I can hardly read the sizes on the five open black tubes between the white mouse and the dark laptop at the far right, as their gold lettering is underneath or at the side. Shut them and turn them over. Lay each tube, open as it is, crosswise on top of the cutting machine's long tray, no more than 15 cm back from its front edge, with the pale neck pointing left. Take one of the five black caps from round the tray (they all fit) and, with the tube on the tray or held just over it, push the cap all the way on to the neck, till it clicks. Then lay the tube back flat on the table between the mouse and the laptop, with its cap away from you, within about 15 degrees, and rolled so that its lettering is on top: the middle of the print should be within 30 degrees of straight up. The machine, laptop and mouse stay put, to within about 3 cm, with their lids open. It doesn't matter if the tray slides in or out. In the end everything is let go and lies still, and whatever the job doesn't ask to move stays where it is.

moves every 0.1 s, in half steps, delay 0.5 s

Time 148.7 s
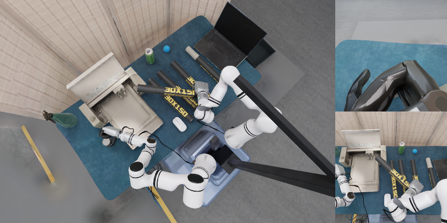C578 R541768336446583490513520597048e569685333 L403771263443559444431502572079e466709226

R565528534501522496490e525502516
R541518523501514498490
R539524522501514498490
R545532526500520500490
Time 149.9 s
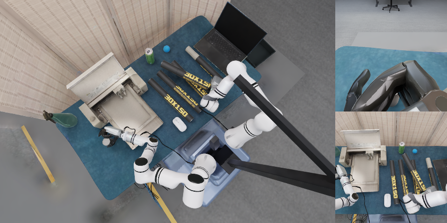C578 R570782352448584514550517585048e581692341 L403773264437550441432500573079e469715229

R519538508501522498490
R515540506501526498490
R512530501498520499490
R506526500498508499490
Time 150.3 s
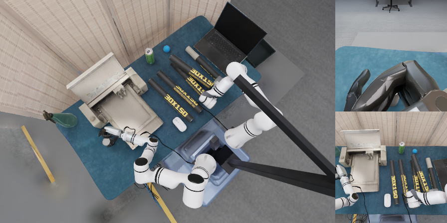C578 R577792356451584523564516575048e583698341 L403773264437550441431500573079e469714229

R502526499
R503526497
R504516501499500498490
R504514501
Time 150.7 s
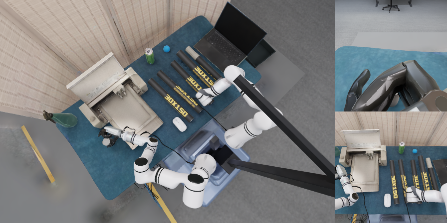C578 R579799358456584531574516565048e583704340 L403773264437550441431500573079e469714229

R504514501
R504516501497500497490
R504512501
R504510501
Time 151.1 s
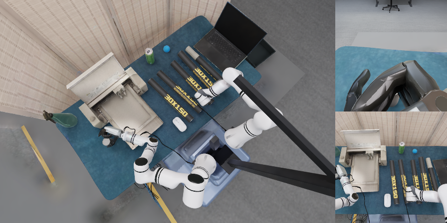C578 R579803358456585530575516564048e582707339 L403773264437550441431500573079e469714229

R502504499498500499527
R502500499498500499527
R501500498497500497517
R501500496493500494506
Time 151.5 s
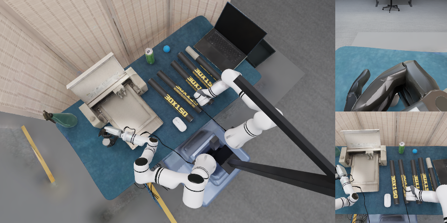C578 R579806358457585529575516564048e582709338 L403773264437550441431500573079e469714229

R501500496
hold
R503500497
hold
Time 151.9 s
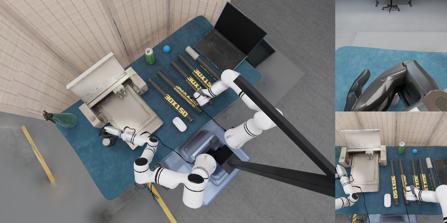C578 R579806358458586528575515564062e581710338 L403773264437550441432500573079e469714229

hold
hold
hold
hold
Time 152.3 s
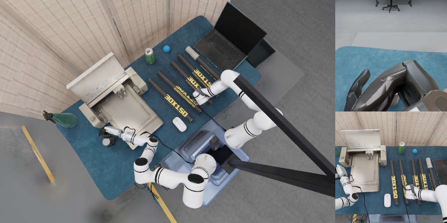C578 R579806358459587527575515564063e581710338 L403773264437550441432500573079e469714229

R500484500
R500468500
R498448501
R498436499
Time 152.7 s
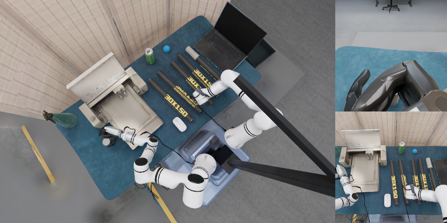C578 R579806358459587527575515564063e581708338 L403773264437550441432500573079e469714229

R519446520508498494500
R538462540515498486500
R530478532512498487500
R528490531509498490500
R533496537509498492500
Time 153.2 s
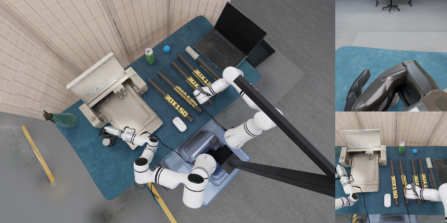C578 R580796358460587527575515564063e582703340 L403773264437550441432500573079e469714229

R537496538509500492500
R529498529506500493500
R520502523506498493500
R517506520506498493500
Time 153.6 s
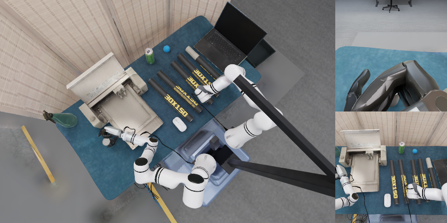C578 R587792364467588533575504566063e583701341 L403773264437550441432500573079e469714229

R514508515506498495500
R513506512504500495500
R511506512504500495500
R511506512506500495500
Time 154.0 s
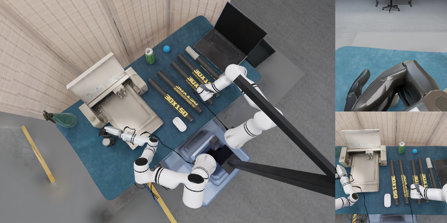C578 R592791370471588537575497566063e584702341 L403773264437550441432500573079e469714229

R511506512506498495500
R509504511
R505502506
hold
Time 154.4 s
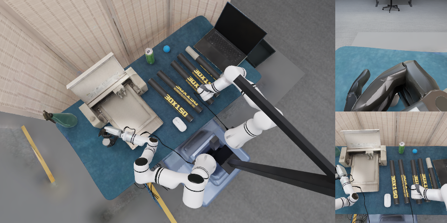C578 R594792372474588539575493566063e584704341 L403773264437550441432500573079e469714229

hold
hold
R501524504 L500528500
R501546504 L500556500
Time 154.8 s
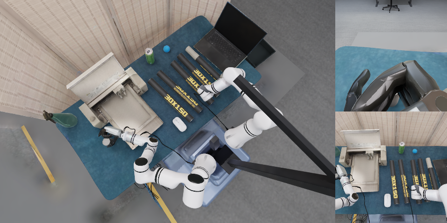C578 R596793373475588541574490566063e584707340 L403773264437550441432500573079e469715229

R501556498 L504568499
R501552498 L505560497
R500540500 L502546499
R500530500 L502538499
R499514502501500498490 L501520498498500499460
R500506500500500500490 L501508496498500499460
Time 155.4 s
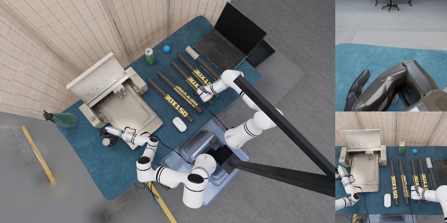C578 R596800374475588541574490566063e583711338 L403781264437550441432499573079e472720231

L499502496498498499464
L499502498498498499482
L501502498500500500482
L502502501500500500482
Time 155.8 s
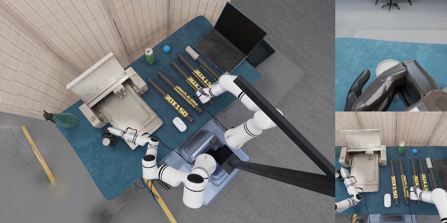C578 R596807374476588541574490566061e582717335 L403788264437550441432500573055e477726232

R502500501500500500467
R500500500500500500467
R500500500500500500481
R500500500500500500481
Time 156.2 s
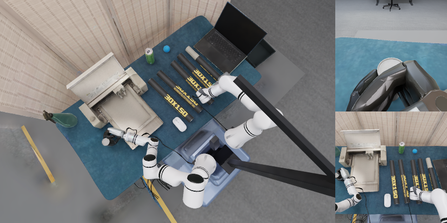C578 R596807374475588541574490566060e582717335 L403788264437550441431500573047e477727232

R500500500500500500481
R500498500
hold
R500488500504500501490 L500490500
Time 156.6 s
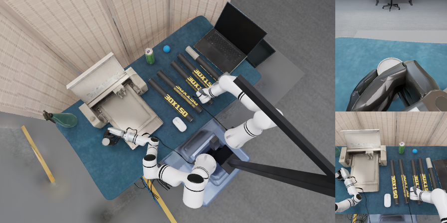C578 R596807374475588541574490566048e583717335 L403788264437550440431500573047e477727232

R500476500507500504490 L500480500
R502452501505500504490 L498464501
R499436502503500503490 L497452503
R499426504 L497444503
R498426499 L497442503
R498454499 L496460501
R498484499 L496482501
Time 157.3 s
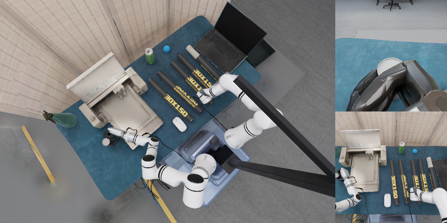C578 R596802373473586544574490566048e583713337 L403786263438550440431501572047e475724232

L499496502
L499496502
L499496502
L499496502
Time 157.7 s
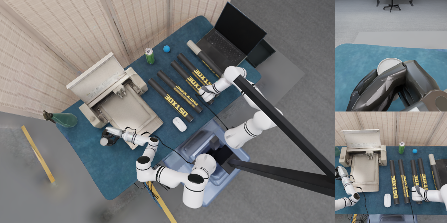C578 R596789374473585545575489566048e585704341 L403776263438550440431500572047e471717231

L498496501
hold
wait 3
R496498499496484505490 L501496496510498488490
R491496495491470510490 L500492492520496475490
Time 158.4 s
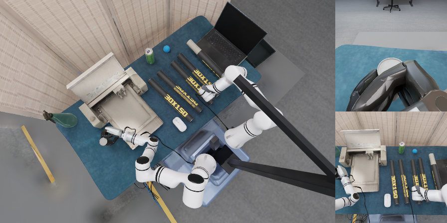C578 R596789374473585545575489566048e586702342 L403776263437550440431500572047e469715230

R486494490486464511490 L498492479526494470490
R475494484486464511490 L498498470526494468490
R464496479487464509490 L500508458524494468490
R458496473485464508490 L499512454524494469490
R447496468486464506490 L501518446524494469490
R439496465486464506490 L503522442524494469490
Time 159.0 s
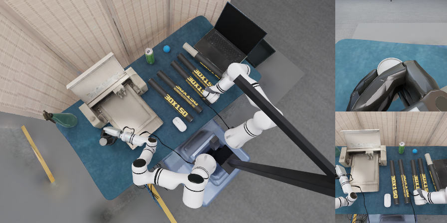C578 R594788372461586534563498578048e589698344 L403775263446565446430501571047e466709225

R461500478491478503490 L501512461511496483490
R464498479491480503490 L500514465511498484490
R451498469489474503490 L505522462519498477490
R450498473491478503490 L502518452512496481490
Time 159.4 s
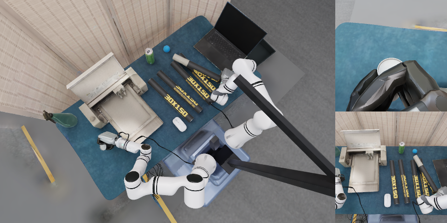C578 R585787367450585514541509591048e591692345 L404778255465584458428504569047e463698213

R450500471491478503490 L500516456511496483490
R443500466489474503490e498490499 L505522462517496478490
R441500466489476503490e498492499 L502520452514496479490
R443498468489478503490 L501520454514496481490
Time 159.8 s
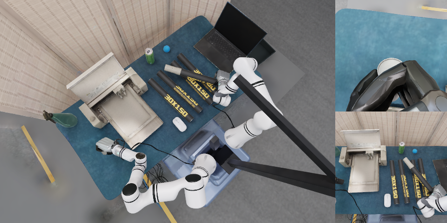C578 R575787360447585497523518596048e590688345 L404782245481593469427508568047e463692201

R440500463487476500490 L502522457514496479490
R437500465489476501490 L503522455514496479490
R440500463489478501490 L502520459514496481490
R440500463489478501490 L504522459514496479490
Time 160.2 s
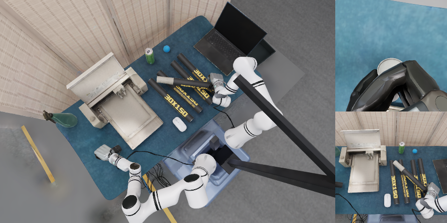C578 R564787354448583481506526596048e588685344 L405785238495598480427510568047e466690191

R437500460487476500490 L506524464516496480490
R436502462488476499490 L508522465516496480490
R436502462488478499490 L509522469517496478490
R437502460488478499490 L509520471517494478490
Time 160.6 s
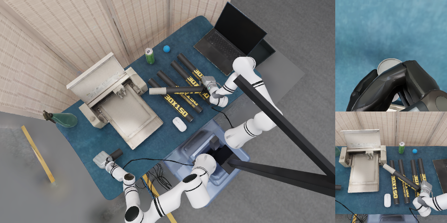C578 R554787348452582468492532594048e586683343 L405789232508599490427513567047e470691182

R437502458488476499490 L511520478517494478490
R435502460488476499490e482508490 L512518487519494477490
R439504461488478497490e480512490 L511516491519494477490
R439504461488478497490 L511512497519494477490
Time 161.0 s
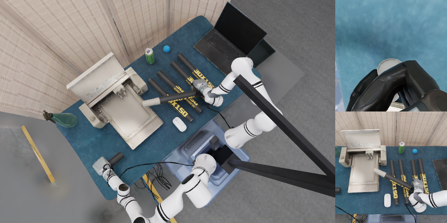C578 R541787340459579454477540589048e582681341 L407793226522598501428516568047e477700173

R435504458488476497490 L513510506519494477490
R440504461488478497490 L512508508518496480490
R442506462487476496490 L507506506510498488490
R439506461487474494490 L503502505506498495490
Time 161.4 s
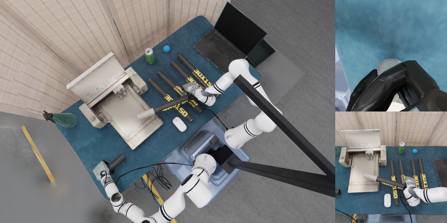C578 R528787332473576441462548579048e577682338 L409797221538591514429520567047e481712173

R446504465488482497490 L503500505
R448506464489480495490
R444510463490474491490
R451506467490484497490
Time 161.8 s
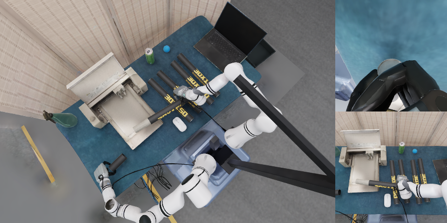C578 R516788325488572432450555567048e571684334 L410798222547585523429521568047e479715177

R457510469494498500490
R459514475
R458512467
R478508481
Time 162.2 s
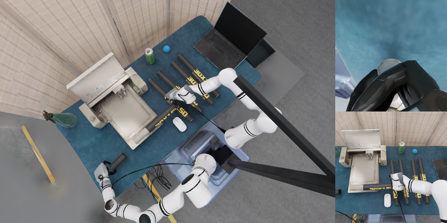C578 R507790319504569427443561555048e565688329 L410798223547585524429521568047e479715177

R484514489
R484518491
R485518487
R486514490
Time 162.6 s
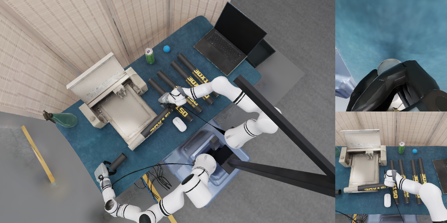C578 R498792314504567426443563553048e559693323 L411798222548585524429521568047e479715177

R490510493
R495510494
R499514498502498499490
R498514499
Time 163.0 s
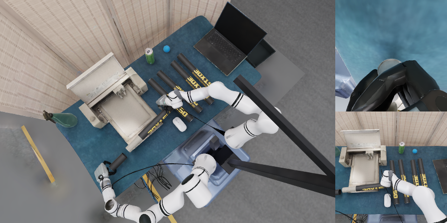C578 R495795312504567426443563553048e557697319 L411798222548585524429521568047e479715177

R500510500
R499508502
R499506502502500499528
R500504500501500498528
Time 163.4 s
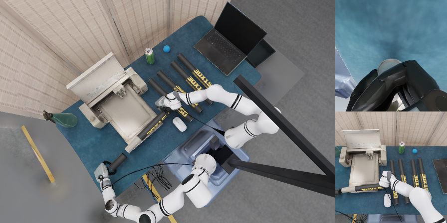C578 R494797311505567426443563553048e555699316 L411798222548585524429521568047e479715177

R500500500500498500518
R499500502500500500506
hold
hold
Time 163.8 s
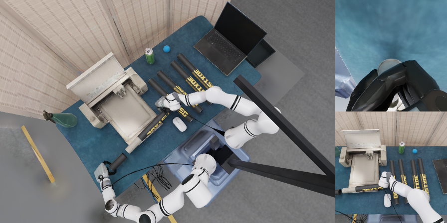C578 R494798311505568427444563554049e555700315 L411798222548585524429521568047e479715177

hold
hold
hold
hold
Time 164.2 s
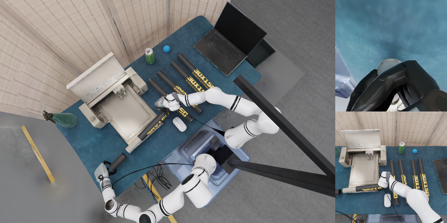C578 R494798312505568427444562554064e555700315 L411798222548585524429521568047e479715177

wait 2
R511496512507502512500
R520494523514504523500
R535494537518500524500
R529492536517500526500
R526496526519498527500
R521496521520498525500
R514498510523498521500
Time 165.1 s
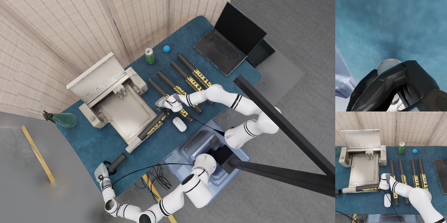C578 R495797312496570429441556558064e557697319 L411798222548585524429521568047e479715177

R507498506525498522500
R502504492526496518500
R497506491526498516500
R487506480529498515500
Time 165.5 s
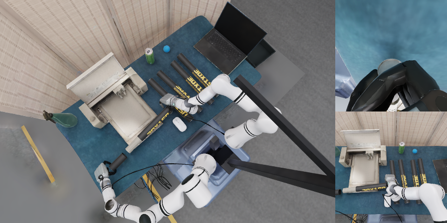C578 R500796317480575437433536565064e561693325 L411798222548585524429521568047e479715177

R484506476531498514500
R480506475531498514500
R479508479528500510500
R484506483521500506500
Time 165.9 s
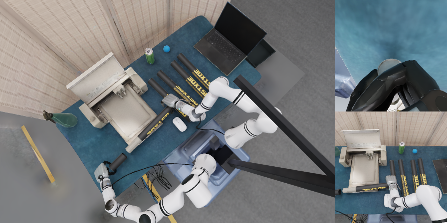C578 R500796316469581451430515570064e560700321 L411798222548585524429521568047e479715177

R492502491512500503460
R498500499504500501460
R500500500500500500478
R500498500500500500481
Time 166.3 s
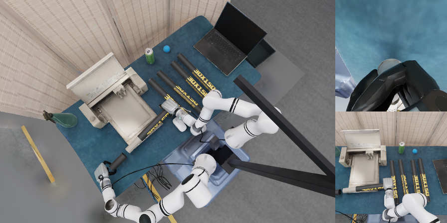C578 R496798311461587470429492570064e555710309 L411798222548585524429521568047e479715177

R500498500500500500481
R500500500500500500481
hold
hold
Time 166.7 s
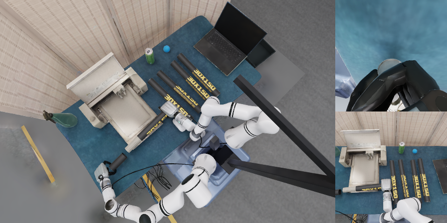C578 R495799310461588473429489570048e554713305 L411798222548585524429521568047e479715177

R499492502490500499490
R499486502478500498490
R496486505472500488490
R498496501473498477490
R496498499472498475490
R496500499470498474490
R493496502469500476490
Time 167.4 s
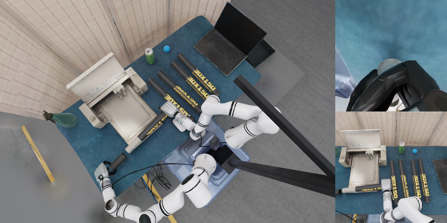C578 R495797311464586465428498570048e554708310 L411798222548585524429521568047e479715177

R494496500472500475490
R494498498472500475490
R491498495469502476490
R489496495469502476490
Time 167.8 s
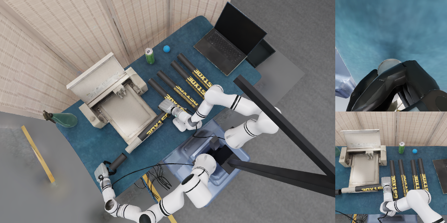C578 R495797311482583448429525565048e556699317 L411798222548585524429521568047e479715177

R491498495469504476490
R495506490482506484490
R497512491497508491490
R498510493504500495490
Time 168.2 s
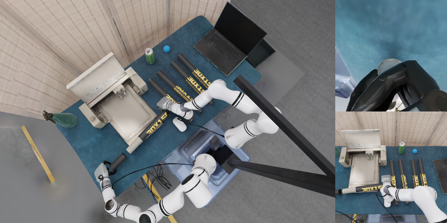C578 R495797312500575434434550556048e557696319 L411798222548585524429521568047e479715177

R499504498502500499529
R500502500500502500529
R499500502500500500518
R499498504500500500505
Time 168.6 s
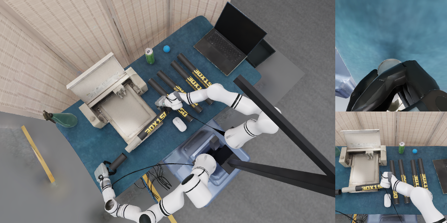C578 R494798311506568427442562553048e556699317 L411798222548585524429521568047e479715177

hold
hold
hold
hold
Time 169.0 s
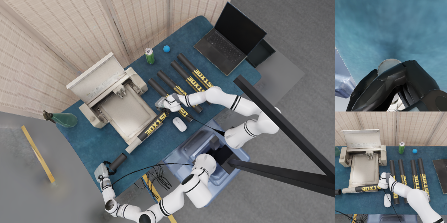C578 R494798311506569428442561553064e555700315 L411798222548585524429521568047e479715177

R513496512507506512500
R524492526515510527500
R537494536521502529500
R533494531521498529500
R523496519523498530500
R519498514526496526500
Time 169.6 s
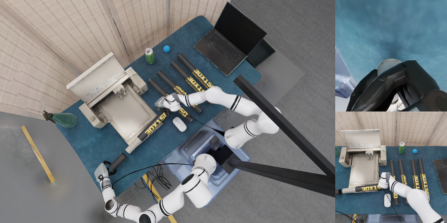C578 R493797311499569428442559556064e556698317 L411798222548585524429521568047e479715177

R508500500529496523500
R502504492529496521500
R491506481532496518500
R485508475535498517500
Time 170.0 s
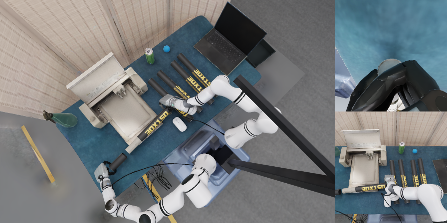C578 R499796316479576438434536566064e560693324 L411798222548585524429521568047e479715177

R477508470533498514500
R480510475530500511500
R481506480524500509500
R491504487512498503460
